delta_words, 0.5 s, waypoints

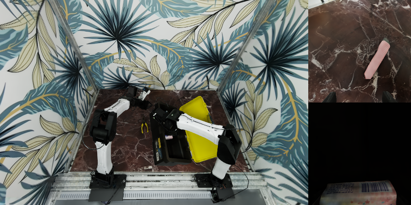R 87 758 357, -4 98 17, 100 4 5, 78. L -30 759 596, 66 64 39, 67 -28 -68, 55. Camera 880, 1 78 63, 100 -2 0

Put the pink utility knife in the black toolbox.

R up 1 away 2 tipaway 0 open 1 L right 89 down 63 away 4 tipaway 5 cw 27 tipleft 7 close 1
